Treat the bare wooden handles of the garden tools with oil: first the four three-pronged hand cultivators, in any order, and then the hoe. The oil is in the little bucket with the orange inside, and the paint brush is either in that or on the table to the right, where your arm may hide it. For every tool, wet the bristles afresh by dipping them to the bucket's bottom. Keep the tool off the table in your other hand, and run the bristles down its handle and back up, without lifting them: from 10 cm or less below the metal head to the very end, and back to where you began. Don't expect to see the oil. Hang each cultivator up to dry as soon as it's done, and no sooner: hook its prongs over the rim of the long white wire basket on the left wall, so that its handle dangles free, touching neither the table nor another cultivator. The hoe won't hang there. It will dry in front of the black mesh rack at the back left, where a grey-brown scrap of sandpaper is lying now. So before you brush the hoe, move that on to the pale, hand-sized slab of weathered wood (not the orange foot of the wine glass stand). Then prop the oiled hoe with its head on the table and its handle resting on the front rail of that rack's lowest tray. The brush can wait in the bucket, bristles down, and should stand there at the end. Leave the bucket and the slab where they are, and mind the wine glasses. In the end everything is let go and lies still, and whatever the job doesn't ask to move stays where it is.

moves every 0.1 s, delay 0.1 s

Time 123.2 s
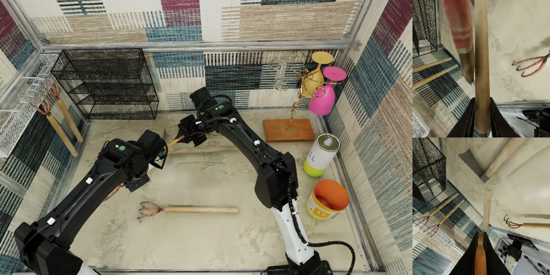C553 R462676380428569508549559436009 L427672344456583534550554433021

R497499489500494500491
R498500488499494500491
R498500488499495500491
R498500488498495500491
R499501489498496499491
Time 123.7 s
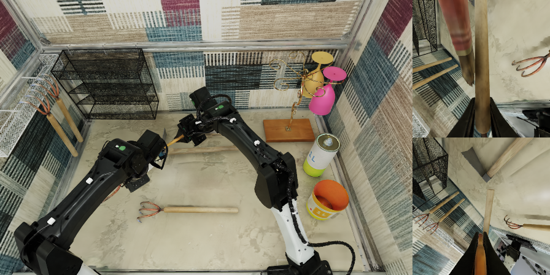C553 R461676380428569508550560438009 L427672344456583534550554432021

R500501490498496499491
R500501492498497499491
R500501493498498499491 L500499502
R501501494 L500498503
R501502496 L499498503
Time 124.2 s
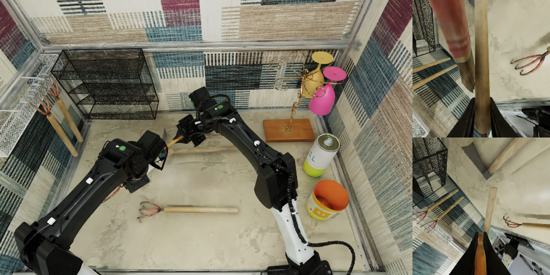C553 R461675379427568507552561440010 L427673343456584533550553431021

R501502496 L499498503
R500502496 L499498503
R500503497 L499498503
R500503497 L500498503
R500503497 L499498503
R500503497 L499498503
R500503497 L500498503
R500503497 L500498503
R500503498 L500498503
R500503498 L499498503
R500502498 L500498503
R500503498 L500498503
R500502498 L500498502
R500502498 L500498502
R500502498 L500498502
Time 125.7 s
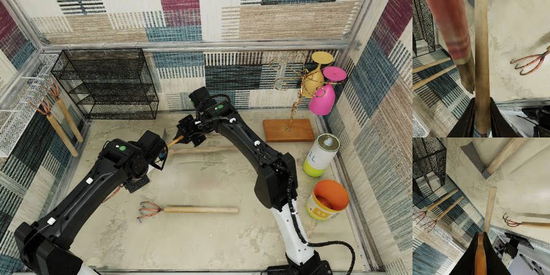C553 R461675378428569506552560439010 L427673343456584533550553431021

R500502498 L500498502
R500502499 L500498502
R500502499 L500498502
R500502499 L500498502
R500502499 L500498502
R500502499 L500498502
L500498502
L500498502
R498499502500501501491 L500498502
R497497505500503502491 L500499502
R494492515503507504491 L500499502
R491486525506512506491 L500499502
R499479536512515506491 L494497503499501501490
R510473546518519504491 L488496502495503503490
R527466549523520501491 L478493502491505507490
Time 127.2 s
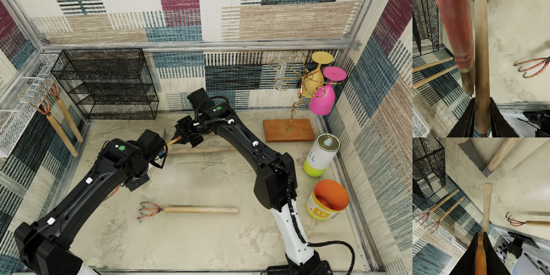C553 R458675379425566507547560435010 L426671345456582536551556434021

R542459551528521498491 L471490501487508511490
R541463547525519497491 L474494496487506510490
R548465547525518495491 L466493493485506513490
R555469548524518494491 L461492492483506515490
R562470549525519493491 L457491493481508517490
